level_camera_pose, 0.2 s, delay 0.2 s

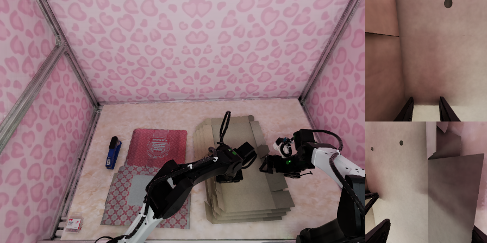R 322 833 402, -41 89 20, 91 41 1, 89. L 144 872 394, 8 98 20, 100 -8 3, 32. Camera 897, -4 78 63, 100 5 0
R581708350459589520591541501089 L536718348508598520600492503032

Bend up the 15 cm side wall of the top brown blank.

R571699350451585521587549503089 L536720348506598519600493503031
